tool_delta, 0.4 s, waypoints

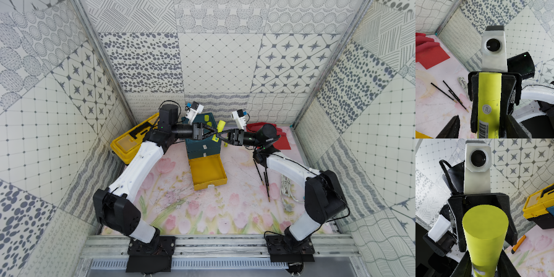R 47 524 446, -99 -17 2, -12 76 64, 24. L 21 513 458, 96 20 19, 28 -71 -65, 46. Camera 901, 0 77 63, 100 0 0

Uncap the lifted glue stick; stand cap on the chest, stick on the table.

R519518503496503504476 L486508492491486499501
